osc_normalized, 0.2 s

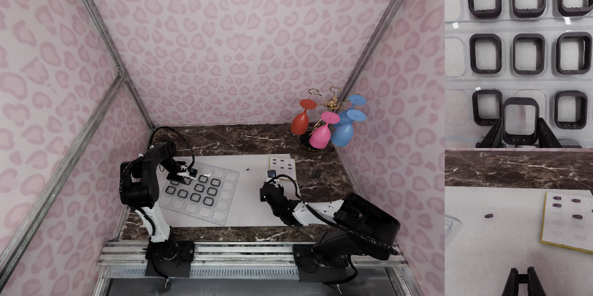R 291 -120 64, 84 10 -53, 11 -99 0, 12. L 318 285 49, -6 -33 -94, -96 27 -3, 37. Camera -117 36 887, 60 6 -79, 4 -100 -5

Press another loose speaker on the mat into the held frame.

[0.007, -0.021, 0.089, 0.021, 0.178, -0.034, 1.00, -0.028, -0.190, 0.059, 0.000, 0.000, 0.000, 1.00]
